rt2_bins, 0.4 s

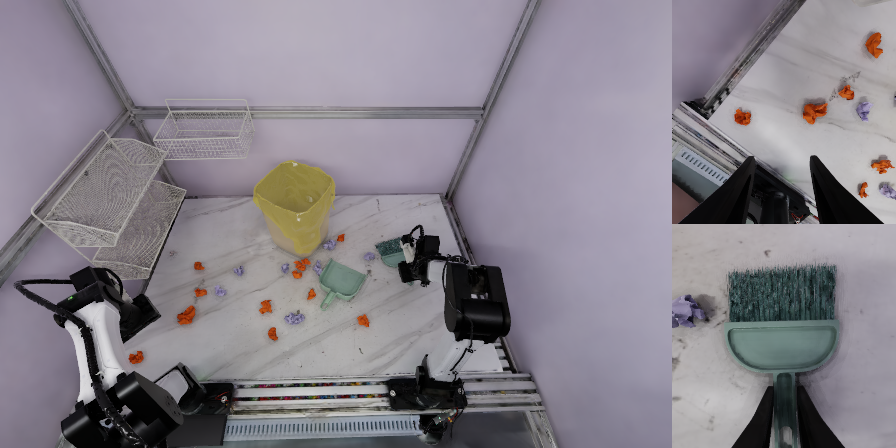R 376 -318 19, 51 11 -85, 22 -97 1, 21. L 156 430 143, 21 13 -97, 67 -74 5, 51. Camera -130 -48 897, 63 -3 -78, -3 -100 2

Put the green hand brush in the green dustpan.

0 128 128 128 128 128 128 255 122 142 120 127 132 140 112
